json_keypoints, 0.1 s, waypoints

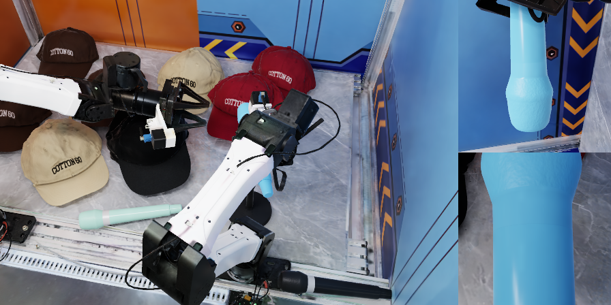R 172 -296 209, 59 26 -76, 35 -94 -5, 65. L 233 -164 241, 7 -98 -17, 1 17 -99, 55. Camera -423 -351 881, 65 12 -75, 19 -98 0
{"right": {"points": [101.0, -327.3, 300.7, 157.2, -256.2, 211.4, 186.7, -335.4, 207.0]}, "left": {"points": [224.9, -46.4, 261.2, 233.7, -158.0, 204.0, 233.2, -170.7, 278.0]}}

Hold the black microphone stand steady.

{"right": {"points": [95.1, -332.5, 304.7, 157.4, -278.1, 215.0, 173.8, -319.6, 212.3]}, "left": {"points": [228.5, -50.4, 259.4, 237.8, -162.8, 203.3, 236.0, -174.6, 278.8]}}
